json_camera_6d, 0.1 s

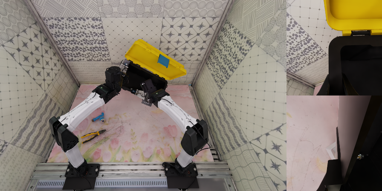R 25 12 830, -14 -1 99, 37 -93 5, 17. L -146 -164 752, -2 -67 74, 84 39 38, 19. Camera 884, 0 -63 -77
{"right": {"position": [0.025, 0.012, 0.830], "rotation": [-0.921, -0.368, -0.129, 0.365, -0.930, 0.046], "gripper": 0.017}, "left": {"position": [-0.146, -0.164, 0.752], "rotation": [0.542, -0.628, -0.558, 0.840, 0.387, 0.380], "gripper": 0.019}}

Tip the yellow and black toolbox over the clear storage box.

{"right": {"position": [0.025, -0.021, 0.818], "rotation": [-0.914, -0.368, -0.168, 0.380, -0.924, -0.047], "gripper": 0.000}, "left": {"position": [-0.143, -0.186, 0.725], "rotation": [0.536, -0.561, -0.631, 0.844, 0.366, 0.392], "gripper": 0.000}}
